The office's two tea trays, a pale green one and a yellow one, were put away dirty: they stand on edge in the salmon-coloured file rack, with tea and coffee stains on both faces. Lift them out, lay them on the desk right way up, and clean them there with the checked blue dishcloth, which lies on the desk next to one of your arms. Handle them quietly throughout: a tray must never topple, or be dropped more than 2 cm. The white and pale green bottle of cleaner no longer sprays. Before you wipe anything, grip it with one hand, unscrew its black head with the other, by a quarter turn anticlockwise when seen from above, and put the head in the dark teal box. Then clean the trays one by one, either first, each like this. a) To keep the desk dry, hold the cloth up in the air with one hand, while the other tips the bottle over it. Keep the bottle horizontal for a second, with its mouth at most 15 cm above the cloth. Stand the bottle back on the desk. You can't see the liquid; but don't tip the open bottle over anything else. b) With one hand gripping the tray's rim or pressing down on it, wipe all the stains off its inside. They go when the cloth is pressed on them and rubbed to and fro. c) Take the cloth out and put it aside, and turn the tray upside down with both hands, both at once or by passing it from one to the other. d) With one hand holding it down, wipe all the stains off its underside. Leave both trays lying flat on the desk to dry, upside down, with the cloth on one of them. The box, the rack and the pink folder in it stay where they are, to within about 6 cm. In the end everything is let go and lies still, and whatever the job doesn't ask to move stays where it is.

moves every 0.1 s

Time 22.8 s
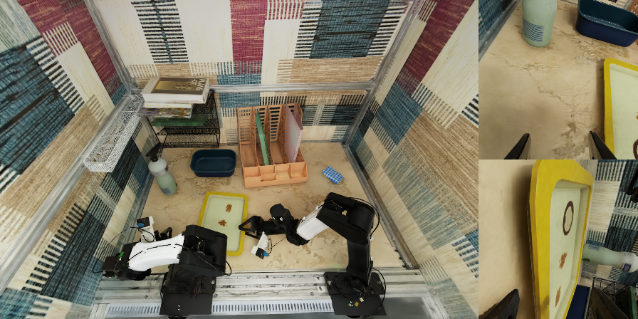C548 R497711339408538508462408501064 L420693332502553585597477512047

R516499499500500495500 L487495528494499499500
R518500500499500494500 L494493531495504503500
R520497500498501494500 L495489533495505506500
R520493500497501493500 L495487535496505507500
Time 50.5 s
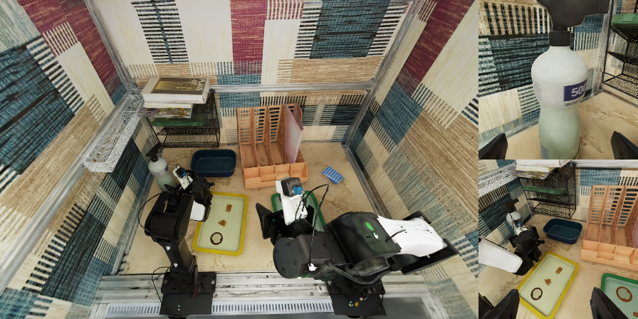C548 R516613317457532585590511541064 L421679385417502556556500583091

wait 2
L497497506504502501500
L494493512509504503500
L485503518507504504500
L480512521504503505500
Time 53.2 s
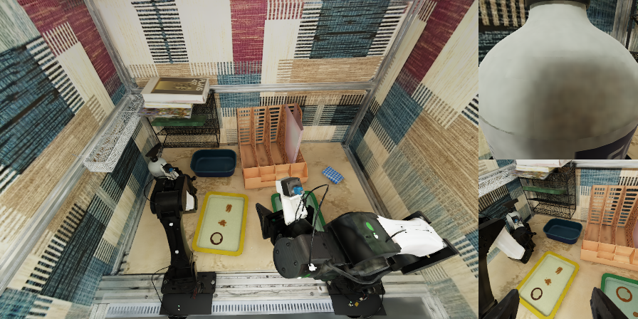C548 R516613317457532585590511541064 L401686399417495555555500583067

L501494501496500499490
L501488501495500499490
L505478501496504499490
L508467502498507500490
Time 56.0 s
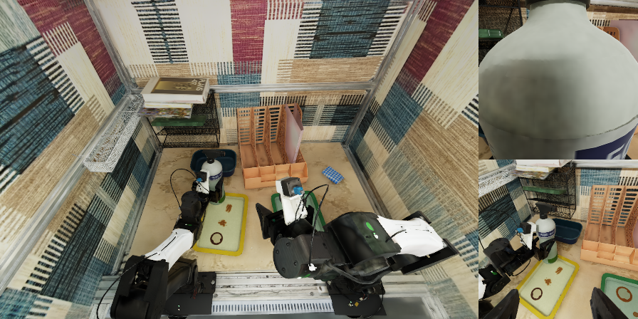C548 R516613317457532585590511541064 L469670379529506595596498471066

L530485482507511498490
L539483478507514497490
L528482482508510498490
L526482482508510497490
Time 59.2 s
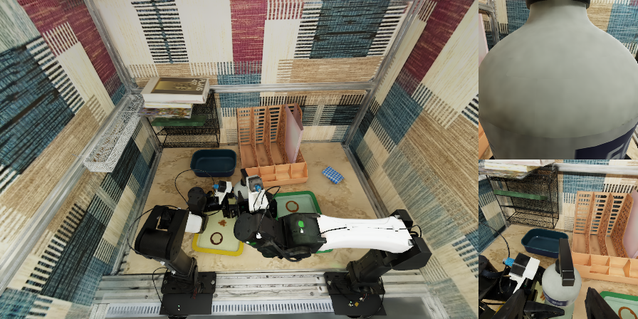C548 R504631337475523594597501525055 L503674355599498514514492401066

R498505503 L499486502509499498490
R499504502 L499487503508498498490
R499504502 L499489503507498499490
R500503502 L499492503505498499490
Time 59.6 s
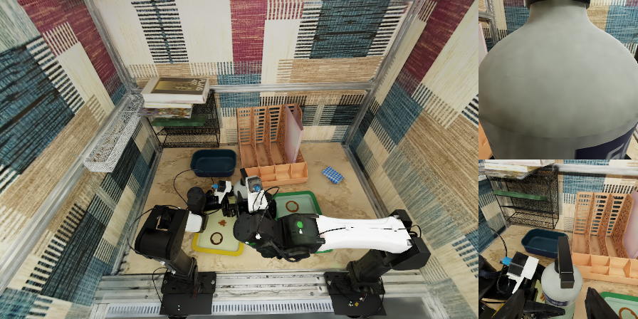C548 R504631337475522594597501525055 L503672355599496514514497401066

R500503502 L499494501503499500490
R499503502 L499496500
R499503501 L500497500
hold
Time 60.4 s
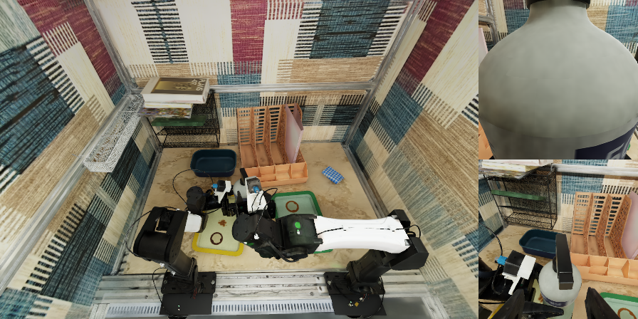C548 R504632337477521595597499524055 L503671355599496514514499401066

hold
hold
R495500509500496501495
R491501519500492502495
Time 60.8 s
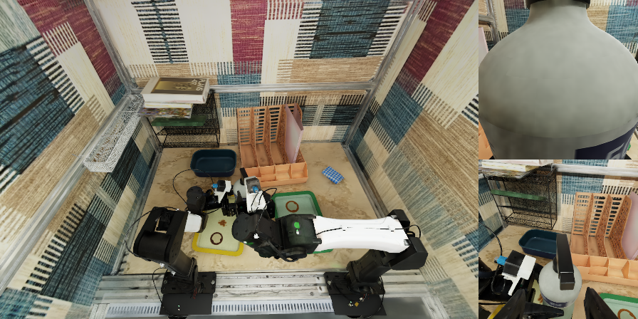C548 R503634339477521595597498524052 L503671355599496515515499401066

R493505528500492502500
R498500530500492504500
R497492524500493506500
R495489519500494506500
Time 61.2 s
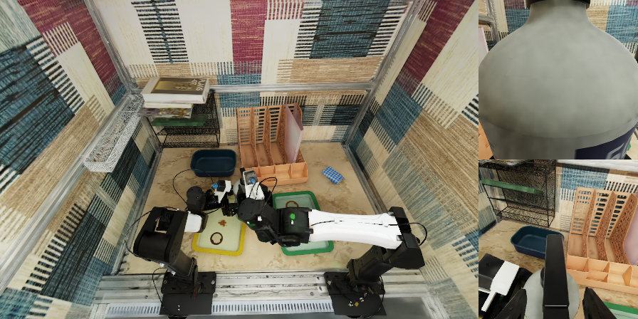C548 R504639350476523594596495526051 L503671355599496515515499401066

R493486509500494506500
R494488502500495505500
R495490498500495504500
R496491497500496504500
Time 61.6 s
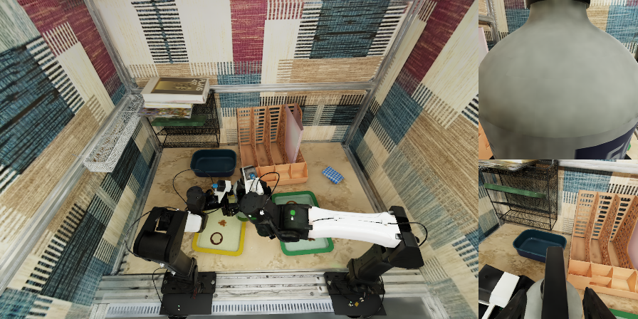C548 R503638352474522594596496528051 L503671355599496515515499401066

R497492497499496504500
R498493497499497504500
R499493497499497503460
R500492498500498503460
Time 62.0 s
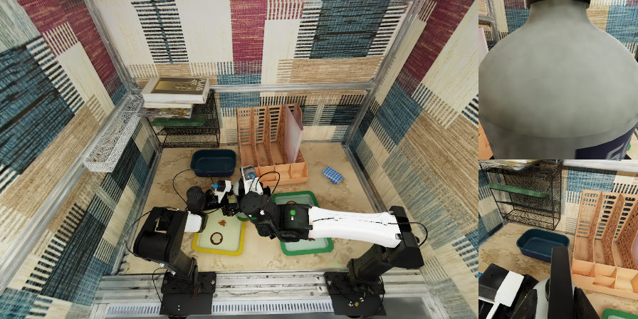C548 R502638351471523593595497530025 L503671356599496515515499401066

R501492498500499503468
R501494499500500502484
R501496500500500501485 L500502499
R502496500500500501485 L500502499
R495494498501492501490 L500502499
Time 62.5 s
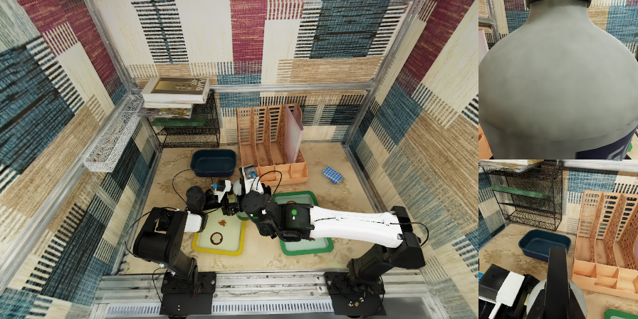C548 R502637351470522593595499531016 L503670356599495515515500401066

R489492496501484502490 L500502499
R489493495501477502490 L500503499
R489494493501473501490 L500503499
R491495492501470501490 L500503498
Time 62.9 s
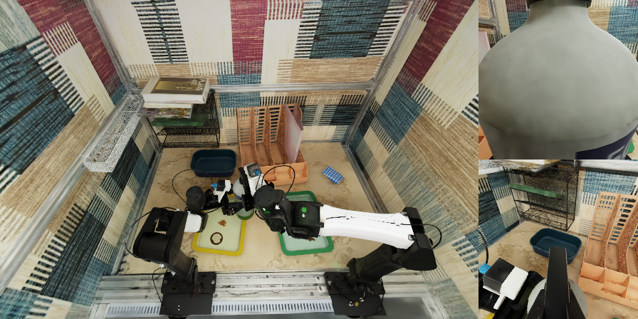C548 R502637352455523586589499546016 L503670356599495516516501401066

R491496491502469501490 L500503499
R491497490502468501490 L500503499
R491497489502467501490 L500503500
R491497489502467501490 L500503500
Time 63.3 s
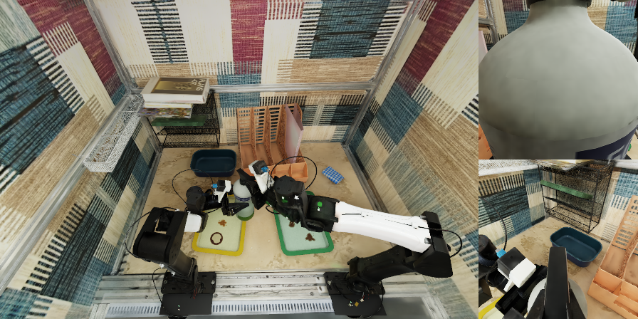C548 R503637352434524571573500568016 L503670355599495514514501401066

R492497489502467501490 L500502501
R493497489502467501490 L500502501
R494497488502467502490 L500502501
R495497488502468502490 L500502501
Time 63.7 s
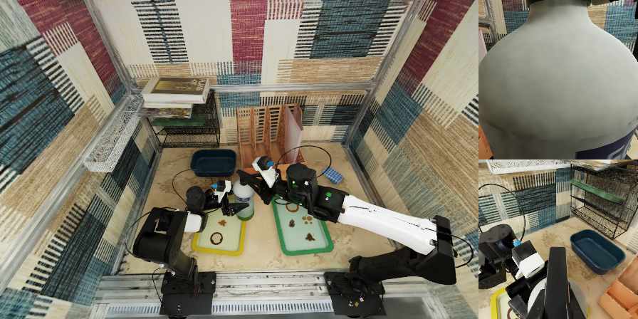C548 R504637353417525551552500585016 L503670355599495514514501401066

R496497488502468502490 L500502501
R497497489502468502490 L500502501
R498497490502469502490 L499502502
R497497492502469501490 L498501503
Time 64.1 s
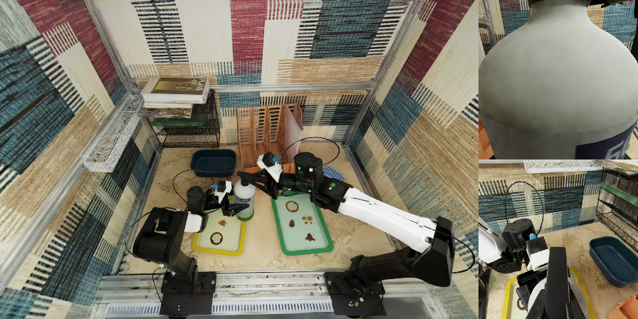C548 R505637353407523528529501596016 L503670355599495512513501401066

R497498494501469501490 L498501503
R498498496500469500490 L498501503
R499498498500470501490 L498501503
R500499499500470501490 L499501502
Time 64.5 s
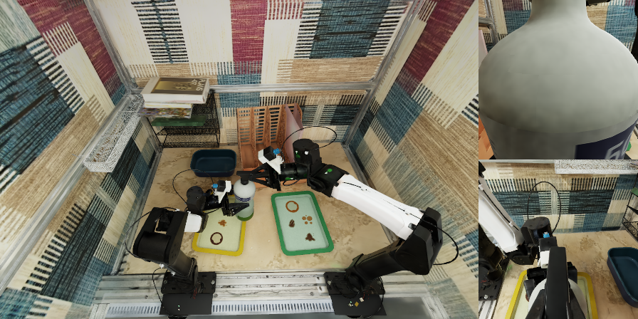C548 R505636355403522504504500600016 L503671355599496514514500401066

R501500499500470500490
R500507500498470499490
R498514499496470497490 L502497496503502499490
R498518499494470496490 L503497495504502499490
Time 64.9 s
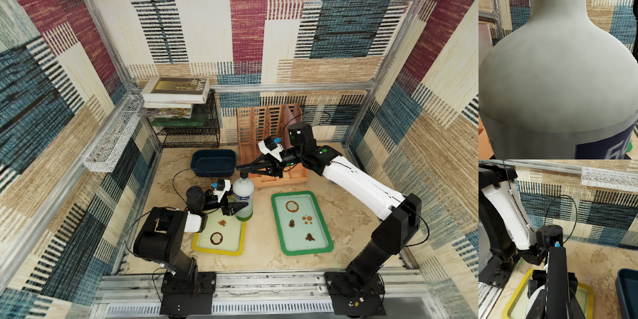C548 R505631359404521480479494597016 L502672357598496517517496402066

R499517499493470496490 L503497495504502499490
R502518494492477497490 L502496496504502500490
R505521488490485497490 L501496497503502500490
R508522484488491496490 L501497498
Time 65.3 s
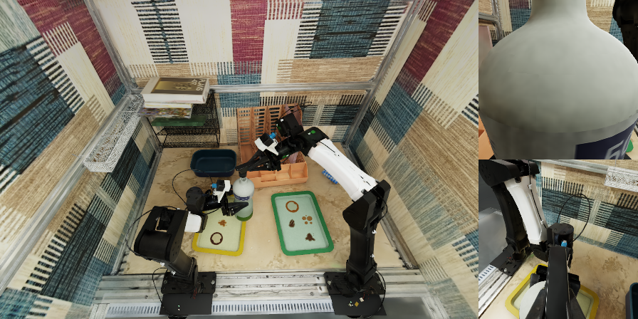C548 R504632360410523463461492592016 L502671356598495517517498401066

R504514490490495498490 L501497498
R502505495491496498490 L501497498
R501497497491497498490 L501497499
R500484499492498498490 L501497499
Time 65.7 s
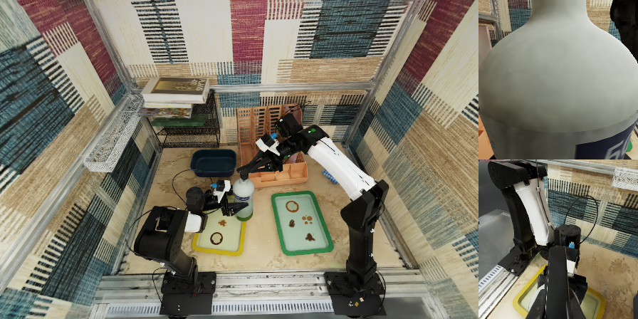C548 R505631358411523460458494591016 L502671356599496516516498401066

R500476499493498498490 L501497500
R500486499492499498490 L501497500
R501501498490499496490 L501497500
R501516498487499494490 L500497500
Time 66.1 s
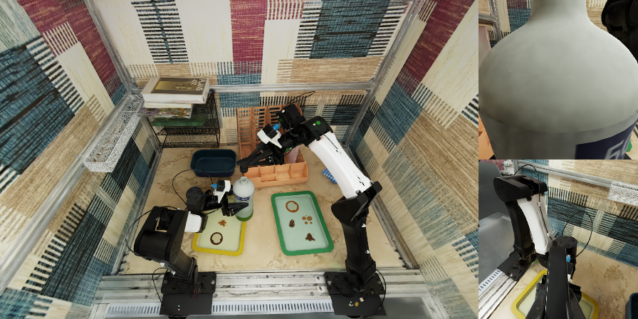C548 R505622358411522460457492590016 L502671356599495516516498401066

R500513500490499496490 L500498501
R498512502492499497490
R498511503493499498490
R498511503494499498490
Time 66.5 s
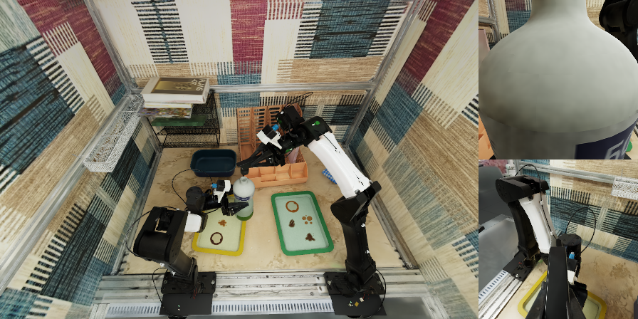C548 R505624357412522458457497590016 L503670356599495515515500401066

R498508503495500498490
R499504502
hold
hold
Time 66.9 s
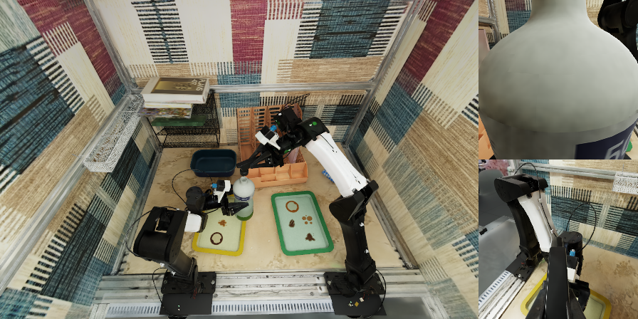C548 R504625358412522458457500590016 L503670356599495515515500401066

hold
R493498514501505500490
R485496527502510501490
R479492538505515501490
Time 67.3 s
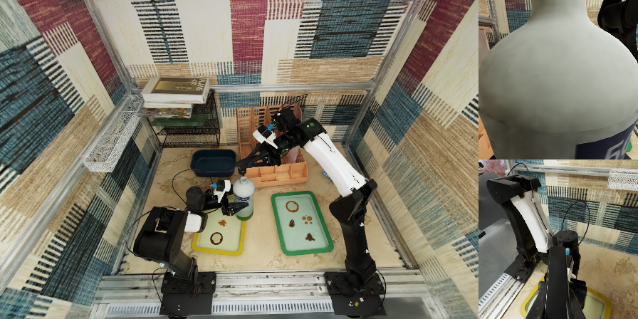C548 R502628362411521460460505592016 L503670356599495515515500401066

R483488533507514502490
R483484533508516502490
R482492536505519500490
R482495535504519499490
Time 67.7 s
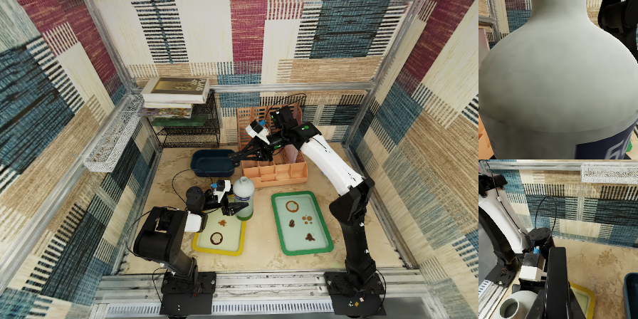C548 R497631373407523472473507596016 L503670356599495515515499401066

R482494538506521500490
R481493541508522502490
R480497540507521502490
R480503540507522503490
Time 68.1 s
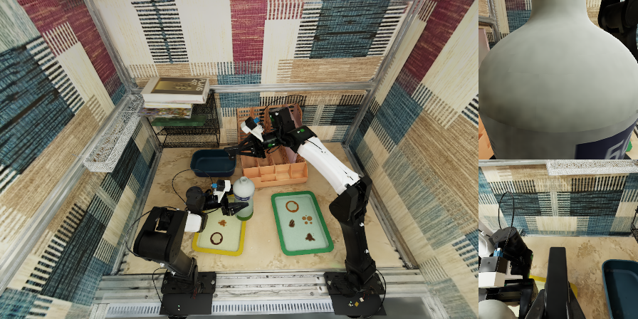C548 R493634383404526490491507599016 L503671356599495515515499401066

R480506539508522503490
R481511538507521503490
R484508535507521503490
R486508535508521504490
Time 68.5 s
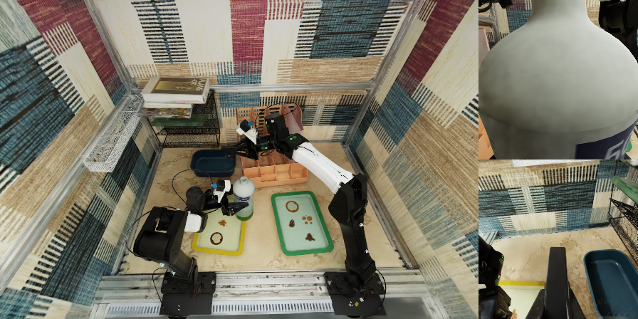C548 R489644393404528506508508599016 L503671356599495515515499401066

R487517535506522503490
R490506526506517503490
R489503527507518503490
R488506530507518503490
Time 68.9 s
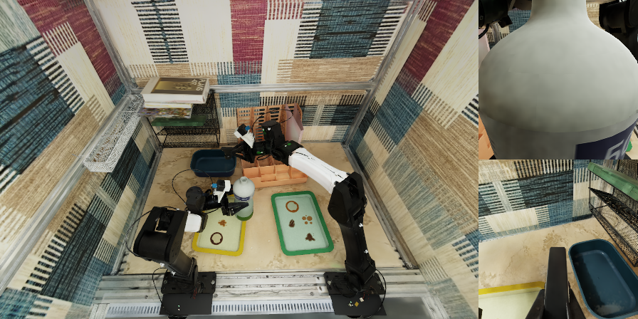C548 R487652399407530520523509597016 L503671356599495515515499401066

R486518533505520502490
R488517527504516501490
R488519528504517501490
R488516530505519501490
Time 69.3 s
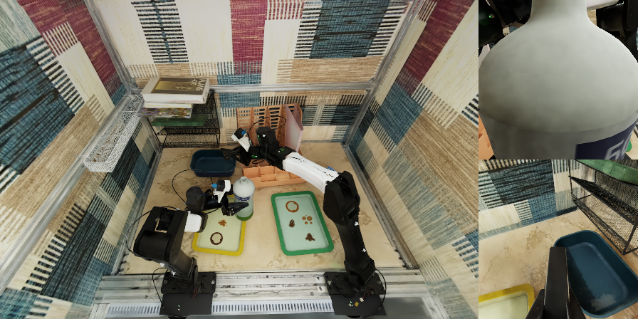C548 R485662406411533532537510593016 L503671356599495515515499401066

R486517533506521501490
R488511526506517502490
R487512527506517502490
R486508531508519502490
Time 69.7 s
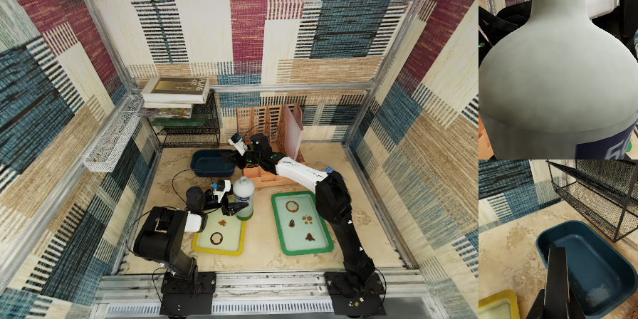C548 R482672411416536541548510587016 L503671356599495515515499401066

R483509535508521502490
R485501528508517502490
R485500527508516502490
R484499528509516502490
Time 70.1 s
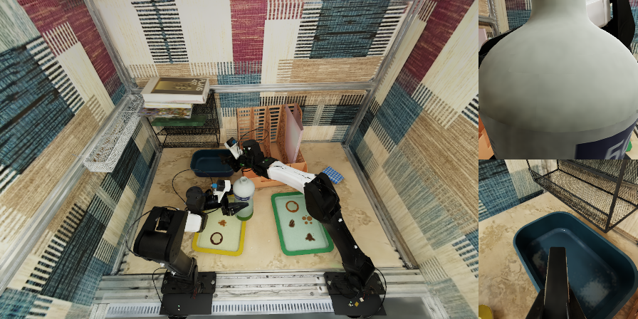C548 R478683418425539553560508580016 L503671356599495515515499401066

R481503532509517502490
R484504524507515502490
R485512518505512500490
R486512514504510499490
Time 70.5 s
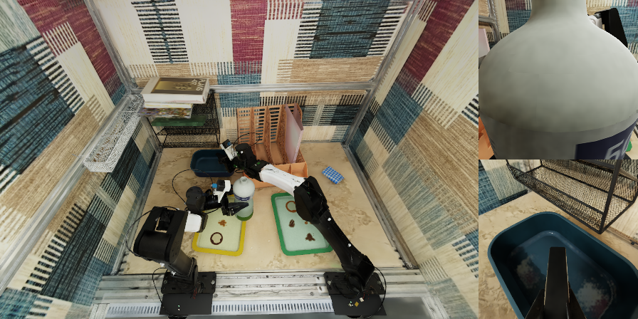C548 R473691424431539561568505574016 L503671356599495515515499401066

R486508514505509500490
R490501510504507501490
R493502506503506500490
R494499505503505500490
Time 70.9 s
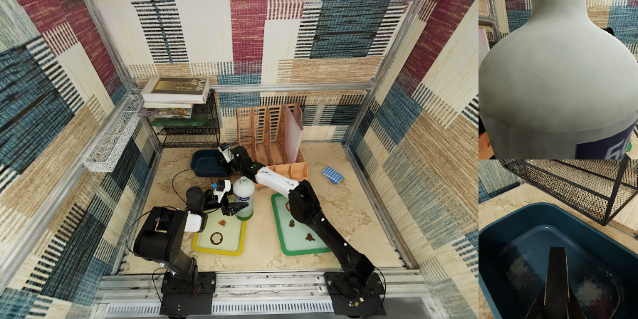C548 R471697426434542562570505571016 L503671356599495515515499401066

R494497505504504501490
R494498504504504501490
R494496503504504501490
R494494503504504501490
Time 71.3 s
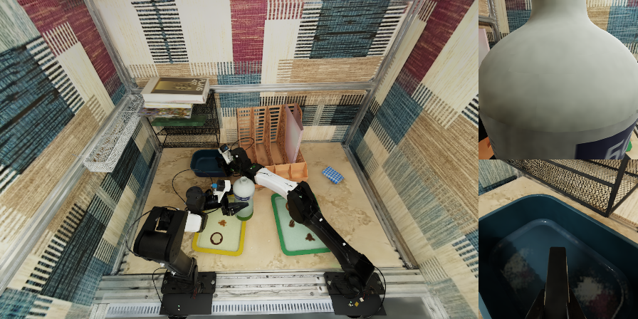C548 R471701427435544562571505571016 L503671356599495515515499401066

R494492503505503501490
R494492503505503501490
R494493503505503501490
R494493503505503501490
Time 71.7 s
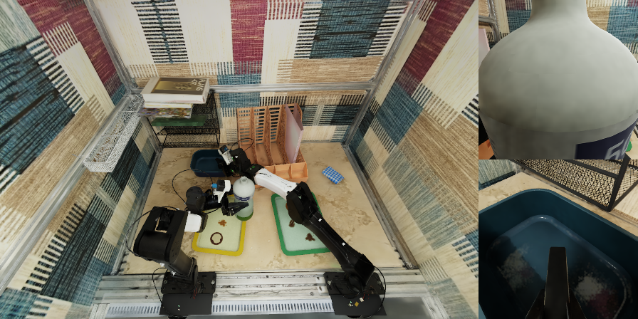C548 R471703427435545562571505570016 L503671356599495515515499401066

R494491503505503501490
R494490503505503501490
R494490503505503501490
R495490502505503501490
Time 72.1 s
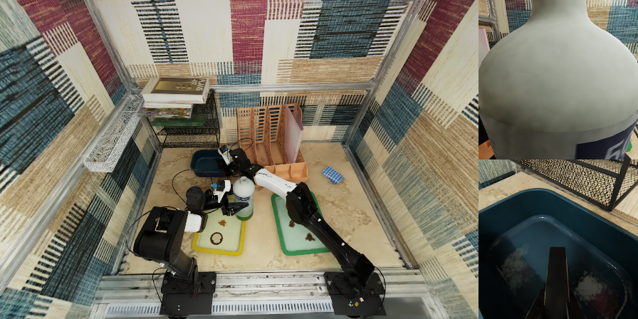C548 R471703427435545562571505570016 L503671356599495515515499401066

R495490502505503501490
R495490502505503501490
R495490502505503502490
R496491502504502502490
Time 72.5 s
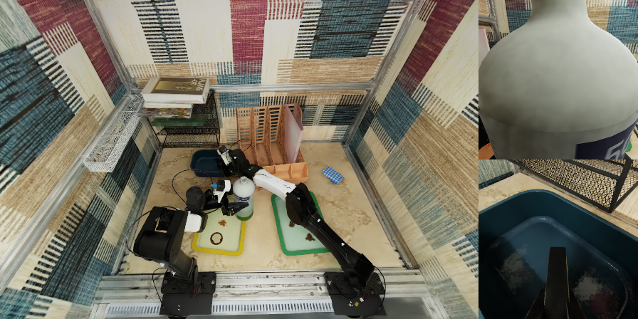C548 R470703427437545563572504569016 L503671356599495515515499401066

R498491503504501502490
R500493504503501502490
R501495504
R501497502
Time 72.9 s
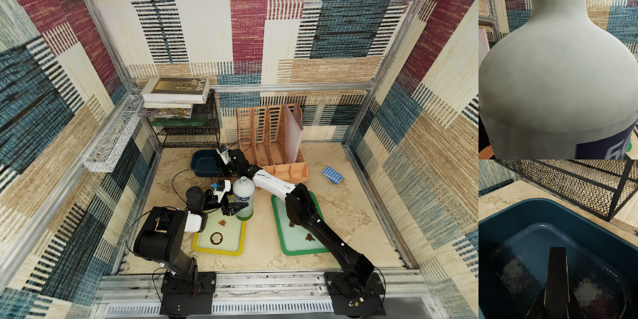C548 R469701427437541565573503569016 L503671356599495515515499401066

hold
R502501501
R502502500
R502502500
R502503500
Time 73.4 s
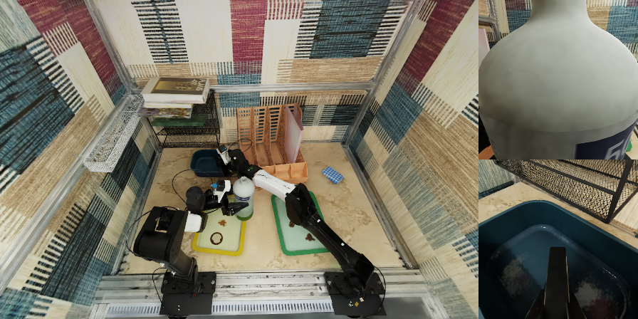C548 R469701427437541566573503569016 L503671356599495515515499401066

R501502500
hold
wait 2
R500502499
R500504499
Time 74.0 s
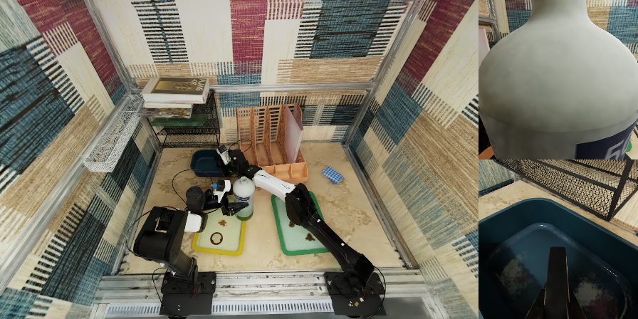C548 R469702427437541565573503569016 L503671356599495515515499401066

R500504499
hold
hold
hold
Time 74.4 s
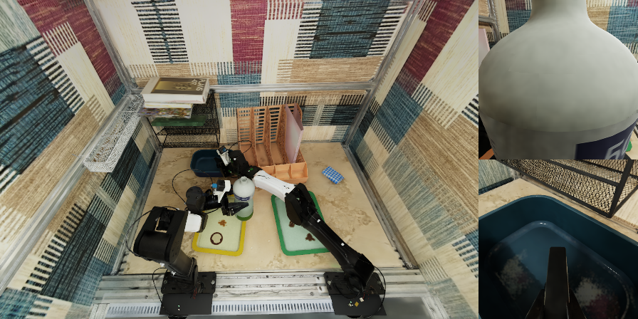C548 R469702427437541565573503569016 L503671356599495515515499401066

R500499500500499500515
R500500500500500499515
R500500500500500499513
hold
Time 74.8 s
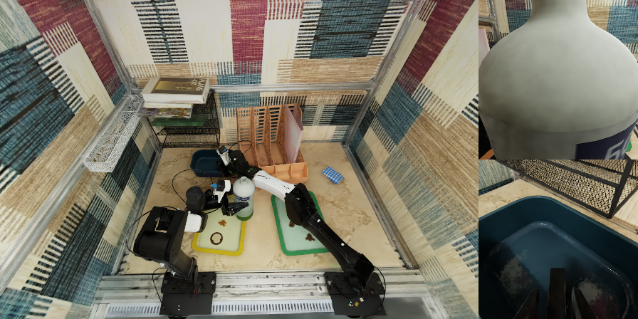C548 R469702427437541566573503569030 L503671356599495515515499401066

hold
hold
R499487500502500502500
R499475501504500504500
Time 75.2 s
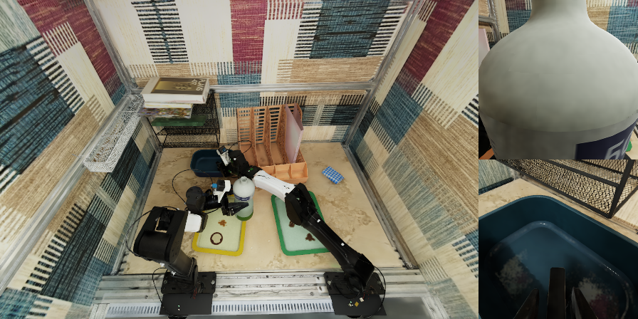C548 R469702427437541565573502569030 L503671356599495515515499401066

R503464498504499505500
R508453494504497505500
R519450486500495502500
R526448481498494501500
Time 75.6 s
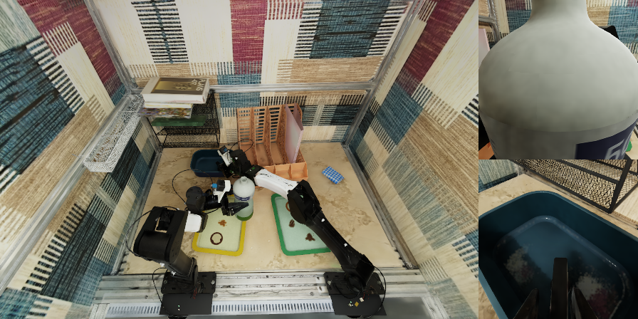C548 R472699423436545562571503571030 L503671356599495515515499401066

R525452485498495501500
R529462485496495499500
R532476481493495496500
R538490473489494493500
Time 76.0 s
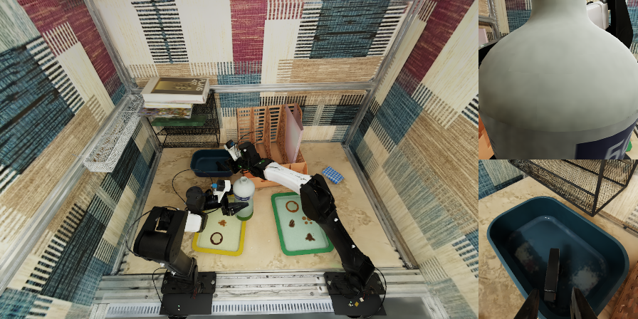C548 R482690419435550557568505573030 L503671356599495515515499401066

R528491479491495495500
R529485480493496496500
R532481480493496496500
R539482476492496495500
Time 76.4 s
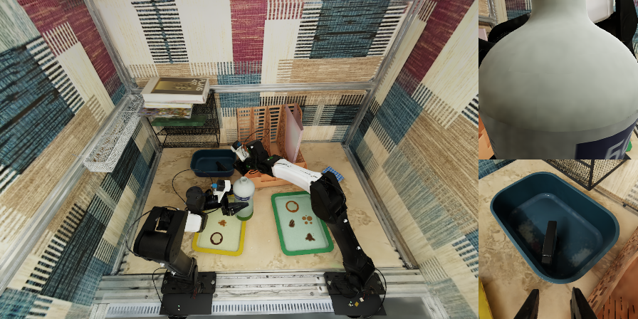C548 R490690414436558551566507575030 L503671356599495515515499401066

R530480483495497498500
R532479485496498499500
R534482485496498499500
R538485482495498499500
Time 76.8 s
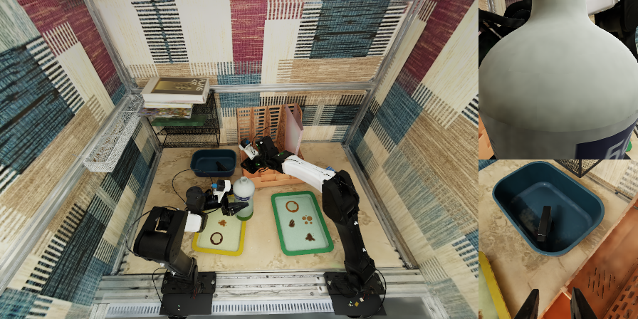C548 R502685410438563546566510575030 L503671356599495515515499401066

R543483486497500500500
R544481488498501502500
R541482489
R541486490500501503500
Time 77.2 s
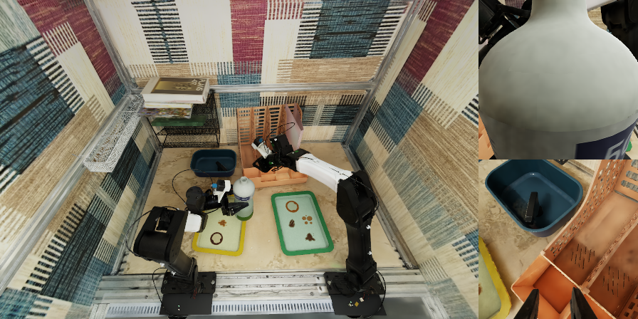C548 R517682409440565546568512572030 L503671356599495515515499401066

R542490489500501503500
R542492489500502503500
R541490491501502503540
R540488492502502504540
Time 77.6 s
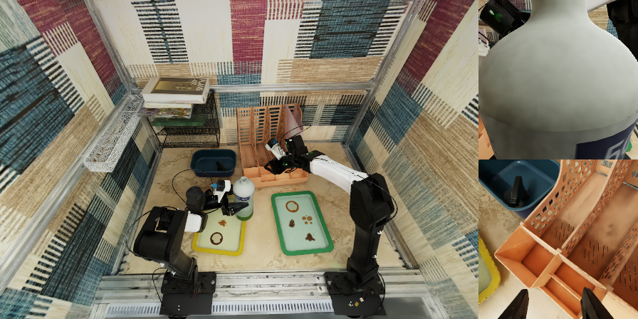C548 R532684406442567546571514569058 L503671356599495515515499401066

R540489492502502504540
R527489493502501504523
R527490493502501503514
R529492492502500503500
